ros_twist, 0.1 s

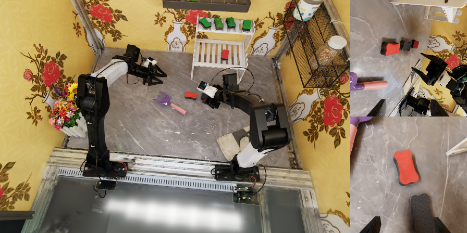R 375 -174 82, 46 51 -73, 87 -43 25, 56. L 436 56 148, 1 -89 -46, 12 -45 88, 50. Camera -171 -36 897, 46 2 -89, 3 -100 -1

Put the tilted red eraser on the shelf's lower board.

right_twist: {linear: {x: 0.031, y: -0.246, z: 0.011}, angular: {x: 0.24, y: 0.32, z: 0.24}}
right_gripper: {position: 0.060}
left_twist: {linear: {x: 0.000, y: 0.000, z: 0.000}, angular: {x: 0.00, y: 0.00, z: 0.00}}
left_gripper: {position: 0.050}
